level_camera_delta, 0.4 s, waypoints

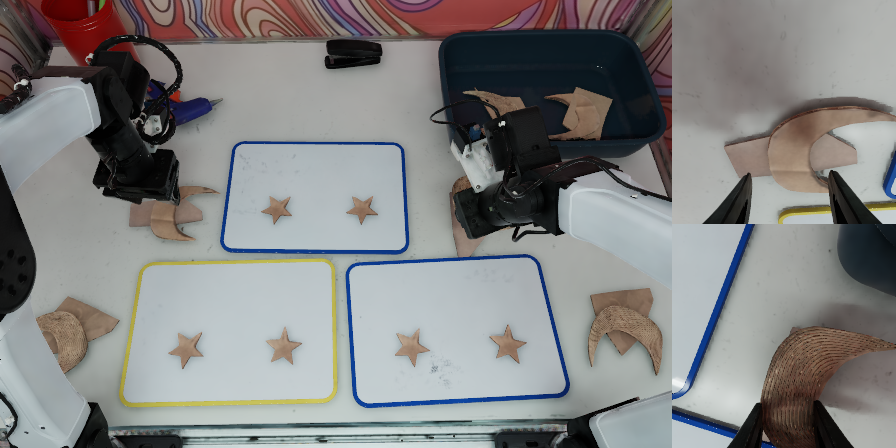R 198 664 353, -14 91 38, 93 -1 37, 36. L -286 674 383, 0 100 0, 100 0 -7, 54. Camera 718, -1 89 45, 100 1 0

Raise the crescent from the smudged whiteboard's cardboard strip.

R500500500500500500491 L499531499499500500501
